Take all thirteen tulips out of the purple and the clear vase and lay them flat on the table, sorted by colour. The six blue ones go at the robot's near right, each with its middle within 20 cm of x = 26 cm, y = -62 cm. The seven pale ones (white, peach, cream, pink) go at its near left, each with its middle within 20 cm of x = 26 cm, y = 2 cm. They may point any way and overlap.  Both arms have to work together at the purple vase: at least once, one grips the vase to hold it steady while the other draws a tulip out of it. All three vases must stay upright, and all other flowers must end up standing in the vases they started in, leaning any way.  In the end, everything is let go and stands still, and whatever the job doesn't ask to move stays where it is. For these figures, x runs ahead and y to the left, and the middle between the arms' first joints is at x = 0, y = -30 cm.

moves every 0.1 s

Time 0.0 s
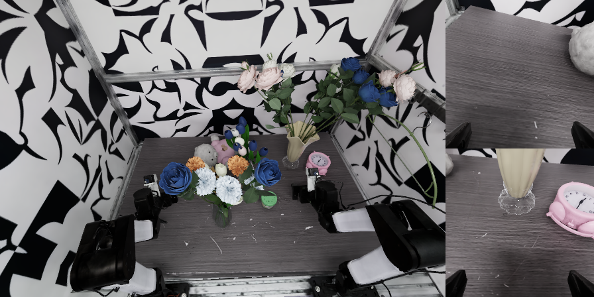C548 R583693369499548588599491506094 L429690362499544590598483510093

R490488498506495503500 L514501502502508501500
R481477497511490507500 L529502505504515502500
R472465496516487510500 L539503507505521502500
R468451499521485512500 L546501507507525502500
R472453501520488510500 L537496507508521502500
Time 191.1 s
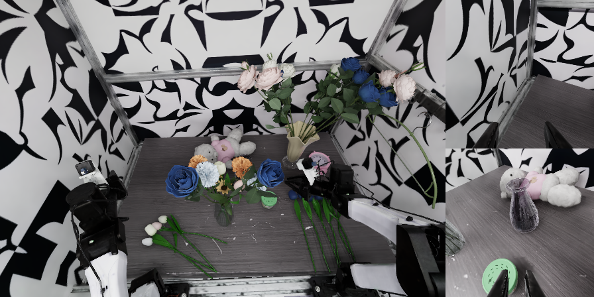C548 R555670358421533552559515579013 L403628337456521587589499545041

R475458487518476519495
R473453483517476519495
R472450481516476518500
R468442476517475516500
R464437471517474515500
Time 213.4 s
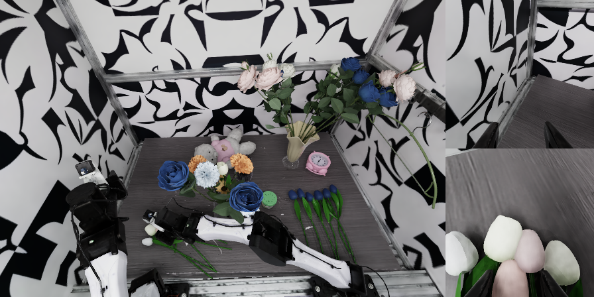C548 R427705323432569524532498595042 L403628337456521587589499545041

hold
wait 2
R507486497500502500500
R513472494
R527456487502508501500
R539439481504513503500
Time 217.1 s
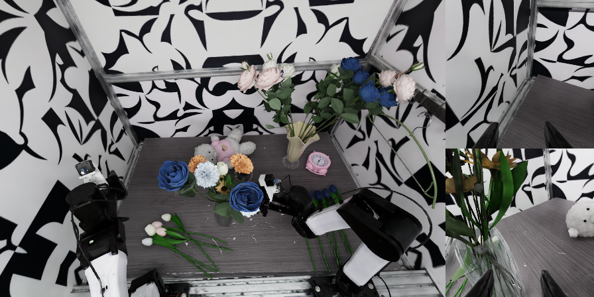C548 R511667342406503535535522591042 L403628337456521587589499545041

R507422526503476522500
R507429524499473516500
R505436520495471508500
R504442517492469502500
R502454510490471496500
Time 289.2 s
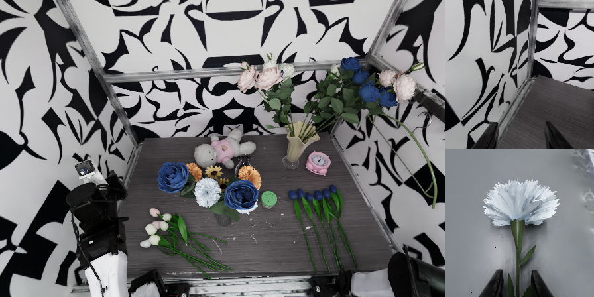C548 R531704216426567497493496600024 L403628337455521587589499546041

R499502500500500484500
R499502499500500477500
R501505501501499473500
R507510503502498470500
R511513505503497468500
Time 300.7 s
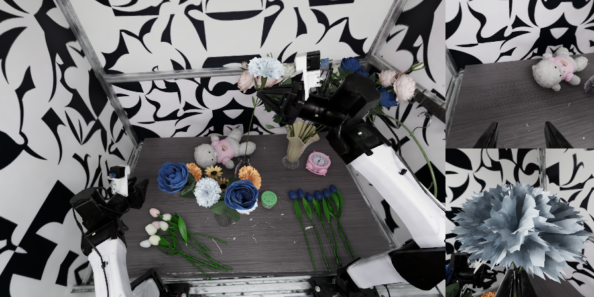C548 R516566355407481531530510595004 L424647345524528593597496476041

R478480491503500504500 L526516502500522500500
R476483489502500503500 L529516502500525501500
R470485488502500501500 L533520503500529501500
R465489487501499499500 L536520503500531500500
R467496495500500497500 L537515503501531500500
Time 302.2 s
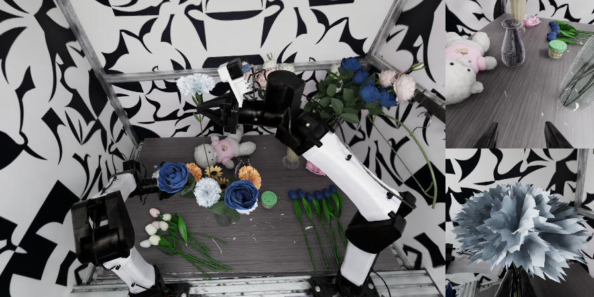C548 R480574348401497517517511598004 L455670357589534531533499406041

R493508497502496497500 L527490491498516490500
R498500496502497499500 L523485491498512490500
R499497497502498500500 L522483494497510489500
R499497498 L521485495496509489500
R499497498 L518487495495507490500
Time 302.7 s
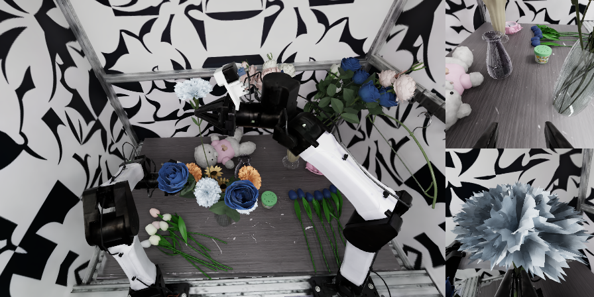C548 R479575348401499515515510598004 L462668357593531518518503402041

R499497499 L514487495494505491500
R499498499 L513486494494504491500
L512486495494504491500
L512486496494504491500
L511488496493503491500
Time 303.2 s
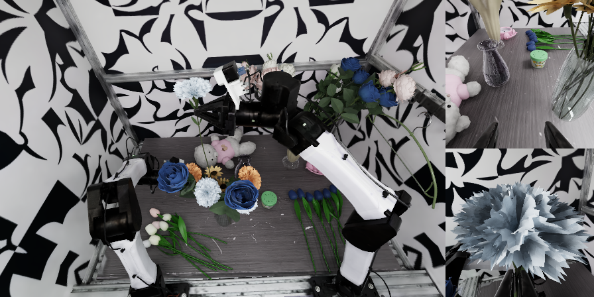C548 R479575347401499514514509599004 L465665358595529513512505401041

L509490494493502492500
L507492494492501492500
L506492495492500492500
L506493496492500492500
L506493496492500493500
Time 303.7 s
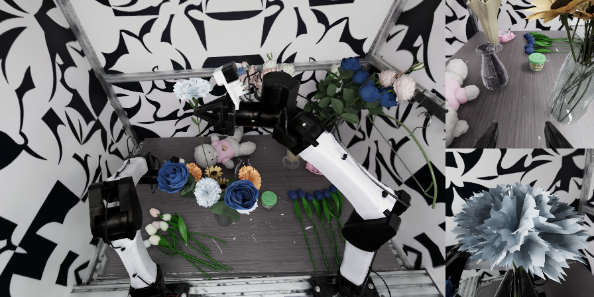C548 R479575347401499514514509599004 L466665358595528512511505401041

L505494496493500494500
L503495496494500496500
L502496496496500497500
L501498498497500499500
hold
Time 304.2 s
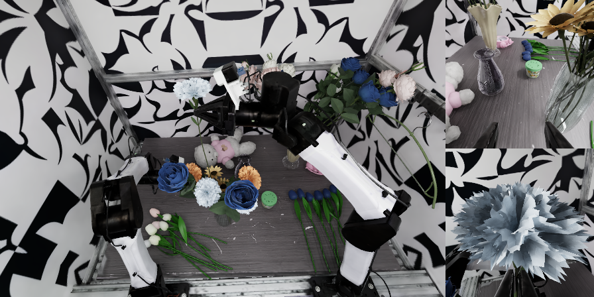C548 R479575347401499514514509599004 L467663357597523510511498401041

hold
hold
hold
R498510500500498499500
R497521501499495497500
R495530501498493496500
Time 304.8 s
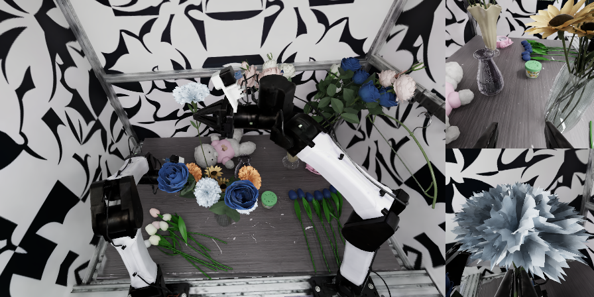C548 R477580347401501511511511599004 L467663357597523510511498401041

R497530499499492496500
R497527498500492497500
R499526499500492497500
R502524499500491499500
R504525499500491500500
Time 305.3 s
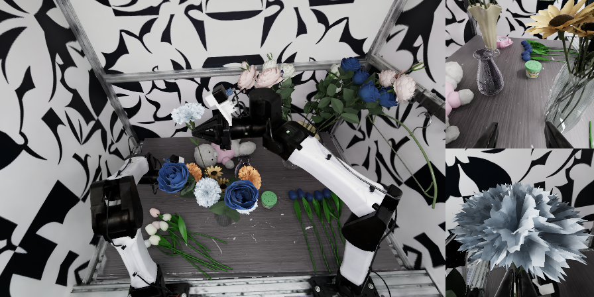C548 R475591346400507501502514599004 L467663357597523510511498401041

R506526497500490501500
R508523494500489502500
R510518490499487504500
R512513489500487506500
R512501491501490506500
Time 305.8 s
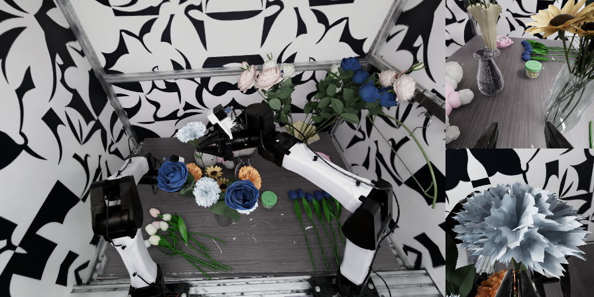C548 R476608345401509487489520597004 L467663357597523510511498401041

R513497492501491506500
R513495492501491506500
R513502494500491505500
R510500495499493504500
R509499497499494504500
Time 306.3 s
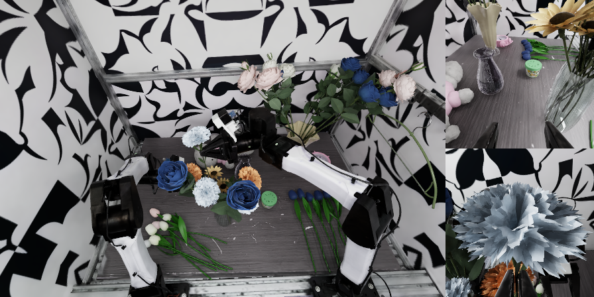C548 R478610344403504478479520596004 L467663357597523510511498401041

R508501498499495503500
R508506499498495502500
R507509501497496501500
R507510501497495501500
R506512503497496501500
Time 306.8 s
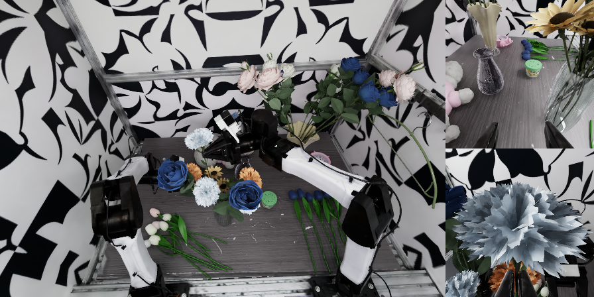C548 R480611342404500471471519594004 L467663357597523510511498401041

R505511504497497500500
R504509504497499499500
R504505504
R504504504
R504504504
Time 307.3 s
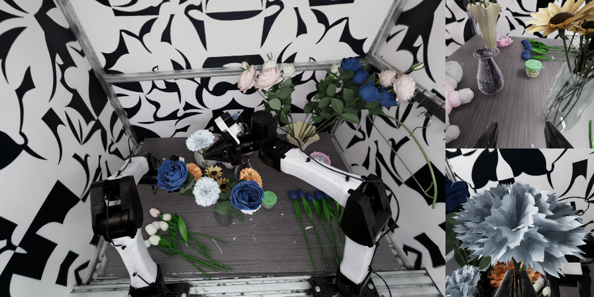C548 R480612342405499468469520593004 L467663357597523510511498401041

R503504504
R503504504
R502503502
R501502501
hold
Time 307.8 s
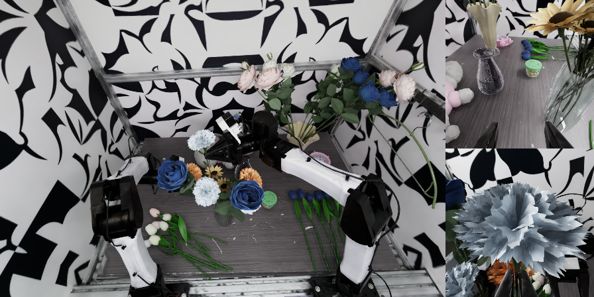C548 R481613343405499469470522593004 L467663357597523510511498401041

hold
hold
R501506498500496501500
R503513497499493501500
R504519496498490501500
R504522496498489501500
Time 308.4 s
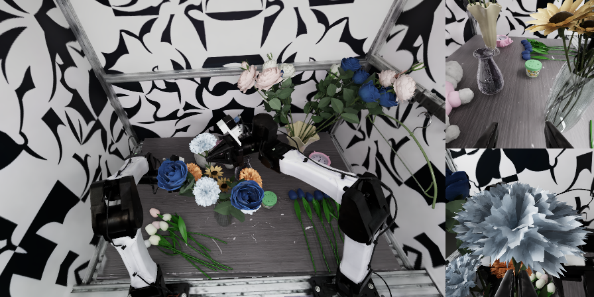C548 R482616342406498465465523591004 L467663357597523510511498401041

R504521494499489502500
R506519492500489502500
R505511493500492502500
R505510493500493501500
R504509493500494501500
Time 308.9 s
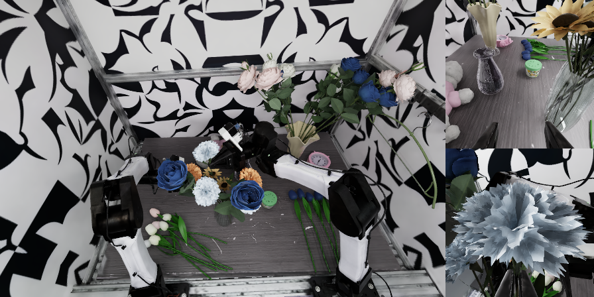C548 R484623341411496455456521587004 L467663357597523510511498401041

R504511494499494501500
R502511496498496500500
R502511498498497499500
R502509497
R502509497
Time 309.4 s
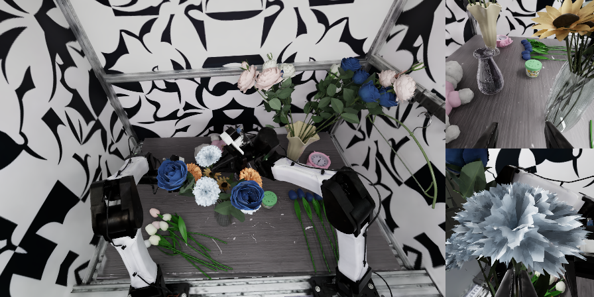C548 R485626339413495451450518585004 L467663357597523510511498401041

R502512498498499499500
R502511499497499499500
R501509500497499499500
R499507501496499498500
R499505501496499498500
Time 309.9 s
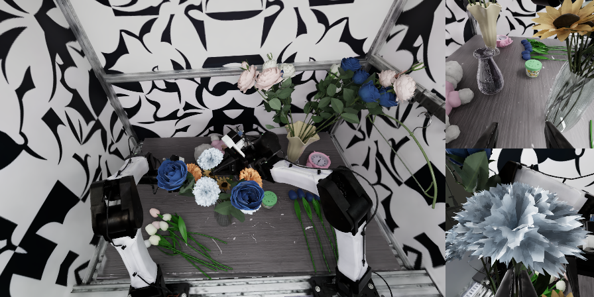C548 R486628338414494450449517585004 L467663357597523510511498401041

R499504500496499498500
R498504501496500498500
R498504501496500497500
R498503501497500497500
R499503501497500498500
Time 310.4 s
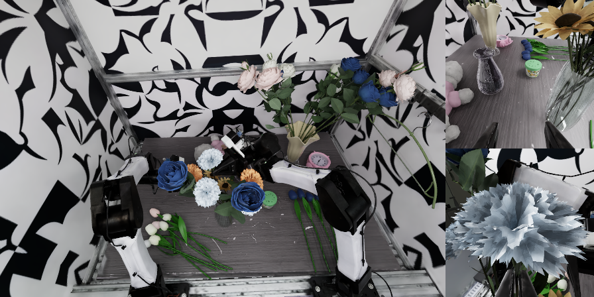C548 R486629338414494450449519584004 L467663357597523510511498401041

hold
hold
hold
hold
hold
hold
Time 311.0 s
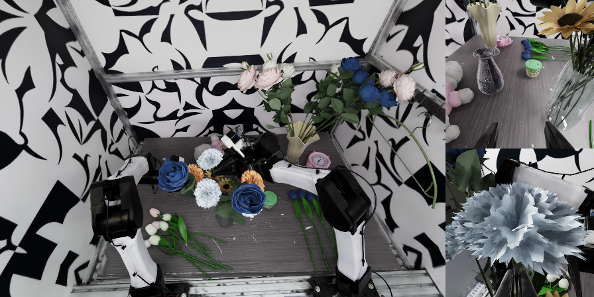C548 R486629338414494450449520584004 L467663357597523510511498401041

hold
hold
R499500500500500500514
R499500500500500500506
hold
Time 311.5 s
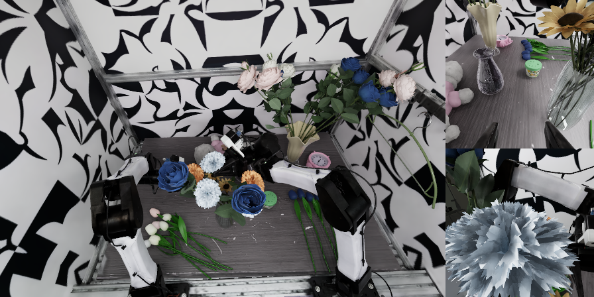C548 R486629338414494450450523583011 L467663357597523510511498401041

hold
hold
hold
hold
R500500500502500501517
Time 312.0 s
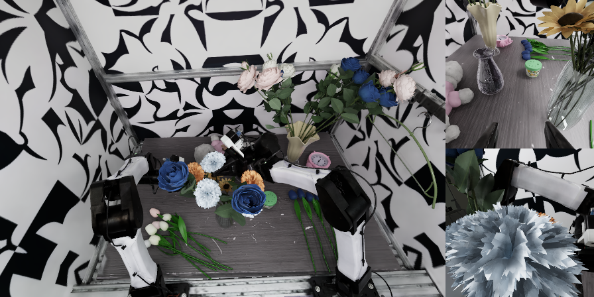C548 R486629338414494450450522583012 L467663357597523510511498401041

R500500500502500501517
R500499500501500501510
hold
hold
hold
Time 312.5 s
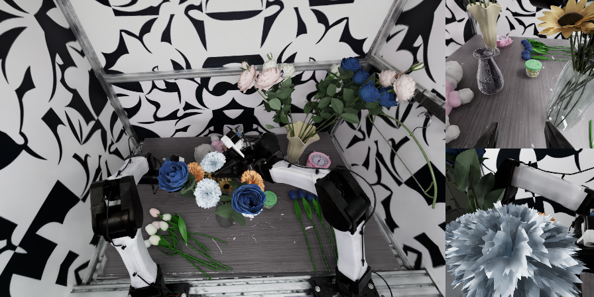C548 R486629338414494449449521584025 L467663357597523510511498401041

R508499506501502499500
R515500512501505499500
R522500516501507498500
R527497517502508499500
R531488515504510499500
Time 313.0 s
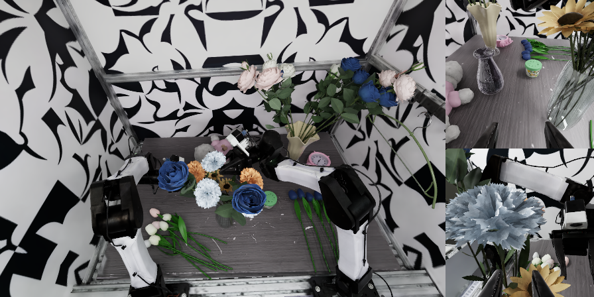C548 R490633344411496455455525586025 L467663357597523510511498401041

R533483513506511499500
R536480514507514498500
R538481516507517497500
R540484516505520495500
R541486515504523494500
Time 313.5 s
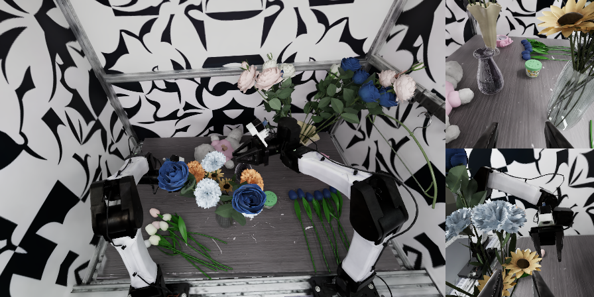C548 R505627353403501475475519595025 L467663357597523510511498401041

R540486510504524494505
R539485506505525494506
R537482503506525494507
R537481503507525494500
R537480503507525494505
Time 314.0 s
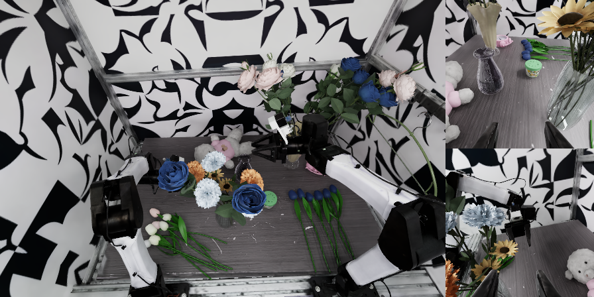C548 R519621358401509507508514599034 L467663357597523510511498401041

R538481503506526494500
R539483503505526495505
R540484502505526495500
R538486500505525495500
R534488498504522495500
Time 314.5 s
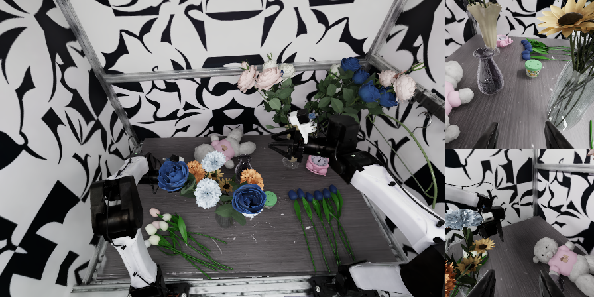C548 R533615360408513537538507592039 L467663357597523510511498401041

R529491497503519495500
R520494497502513496500
R517497497502511497500
R516497496502509497500
R517495495502509497500
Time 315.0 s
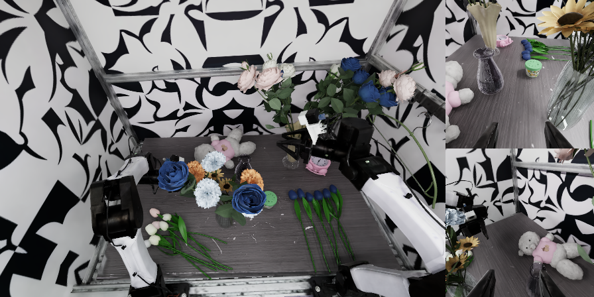C548 R540614361416517551553505585039 L467663357597523510511498401041

R516492493503508498500
R514491492504507498500
R513491493504507498500
R513492493503507498500
R511494494503506498500
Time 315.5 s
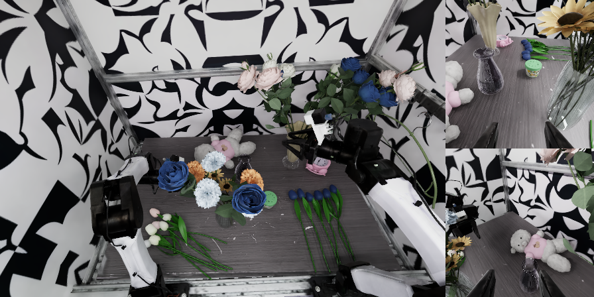C548 R544613360421518558560503580039 L467663357597523510511498401041

R508494494503504499500
R506495495503503499500
R505495495503502499500
R504495494503501499500
R504494494503501500500
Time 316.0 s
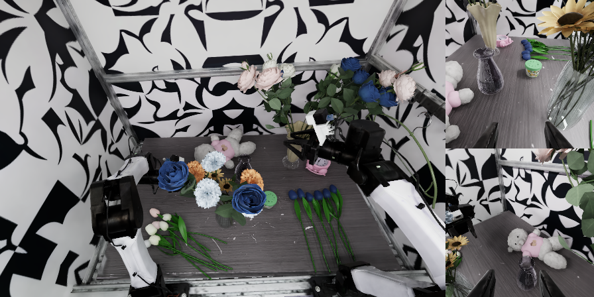C548 R546613361422519560562502579039 L467663357597523510511498401041

R503494494
R501495496
R500498499
hold
hold
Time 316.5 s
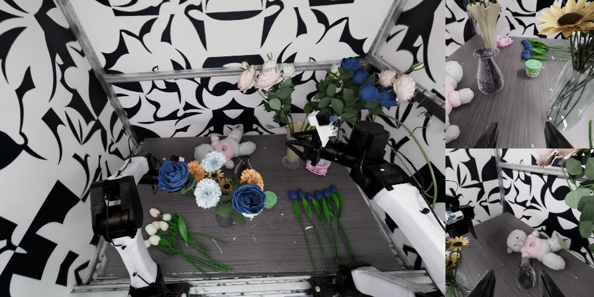C548 R546612359423517561562500578039 L467663357597523510511498401041

hold
hold
hold
hold
hold
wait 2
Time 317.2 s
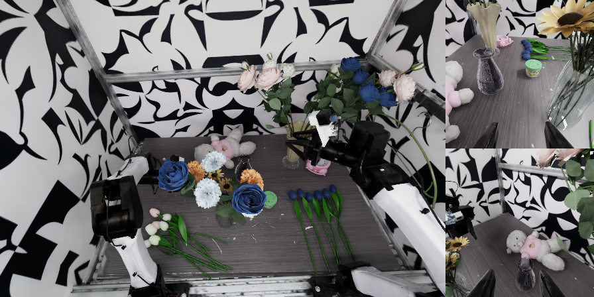C548 R546611359423517561562500578039 L467663357597523510511498401041

hold
hold
hold
hold
hold
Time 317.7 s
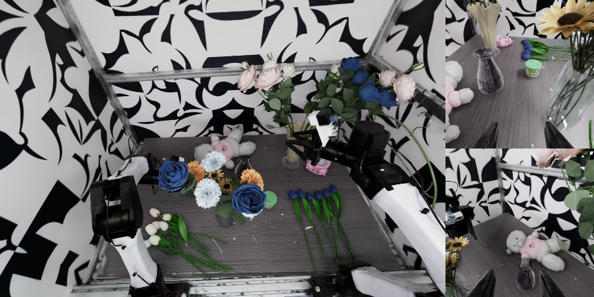C548 R546611359423517561562500578039 L467663357597523510511498401041

hold
hold
hold
hold
hold
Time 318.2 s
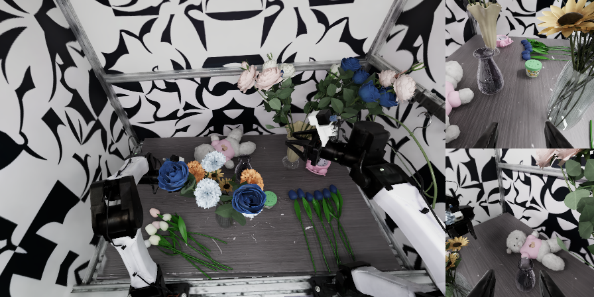C548 R546611359423517561562500578039 L467663357597523510511498401041

hold
hold
hold
hold
hold
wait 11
done
